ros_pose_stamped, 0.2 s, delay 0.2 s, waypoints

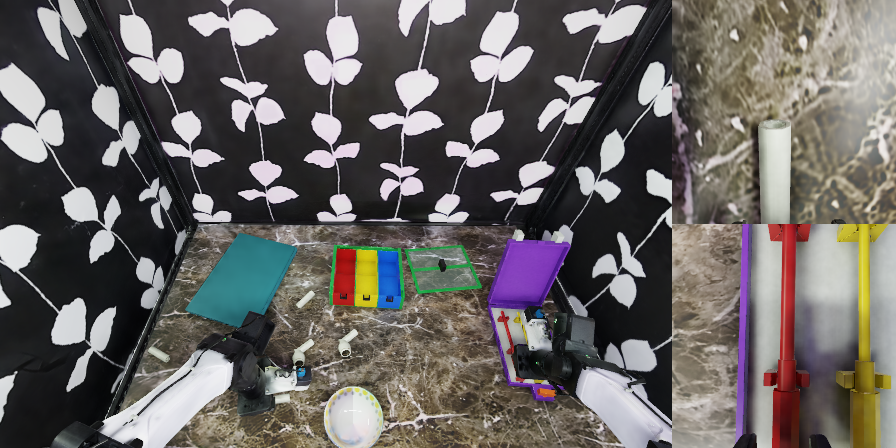R 267 -360 53, 49 -2 -87, -5 -100 -1, 25. L 177 220 46, 1 -16 -99, -99 -16 1, 37. Camera -60 57 836, 70 2 -72, 2 -100 -1
right_pose: {position: {x: 0.2673, y: -0.3597, z: 0.0527}, orientation: {x: 0.967, y: -0.027, z: 0.254, w: 0.003}}
right_gripper: {position: 0.0255}
left_pose: {position: {x: 0.1767, y: 0.2202, z: 0.0463}, orientation: {x: 0.759, y: -0.646, z: 0.058, w: 0.058}}
left_gripper: {position: 0.0373}

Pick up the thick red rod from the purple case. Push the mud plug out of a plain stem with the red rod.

right_pose: {position: {x: 0.2673, y: -0.3597, z: 0.0227}, orientation: {x: 0.966, y: -0.029, z: 0.256, w: 0.009}}
right_gripper: {position: 0.0254}
left_pose: {position: {x: 0.1827, y: 0.2183, z: 0.0163}, orientation: {x: 0.755, y: -0.649, z: 0.070, w: 0.055}}
left_gripper: {position: 0.0382}
